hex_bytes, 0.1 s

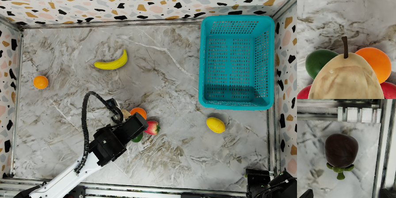R 290 759 -245, 23 97 -2, 1 -3 -100, 77. L -178 748 -35, -11 96 27, 93 0 36, 60. Camera 854, -12 99 7, 99 12 0

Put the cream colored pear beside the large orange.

8008008008008008002E18028037F88048097FB777
